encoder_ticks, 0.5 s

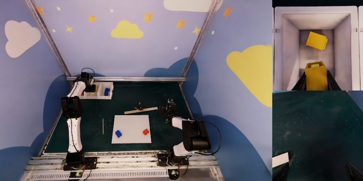R joints -1 84 29 18 8 8, 368 -337 60, 77 -16 -62, -22 -97 -2, 97. L joints 5 142 129 -49 3 6, 586 336 73, 46 -2 -89, -4 -100 0, 34. Camera -156 -26 891, 67 -5 -74, -4 -100 3
2036,3008,2378,2255,2141,2136,97,2100,3660,3512,1485,2085,2112,34

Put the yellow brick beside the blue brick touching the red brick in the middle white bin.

2036,3008,2378,2255,2141,2136,97,2098,3655,3438,1585,2081,2112,30
